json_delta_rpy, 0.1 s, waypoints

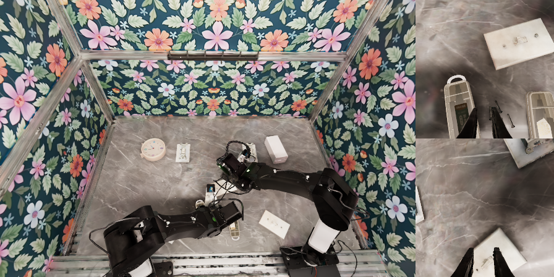R 331 -53 90, 56 5 -83, -43 -83 -34, 23. L 202 46 55, 61 -5 -79, -8 -100 1, 16. Camera -108 106 923, 61 -8 -79, -11 -99 2

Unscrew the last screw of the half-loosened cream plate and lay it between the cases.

{"right": {"position": {"x": -10.8, "y": -6.9, "z": -16.0}, "rotation": {"roll": -0.2, "pitch": 11.0, "yaw": -9.7}, "grip": 0.24}, "left": {"position": {"x": 34.8, "y": -3.7, "z": 15.0}, "rotation": {"roll": -2.9, "pitch": -8.3, "yaw": -5.4}, "grip": 0.22}}
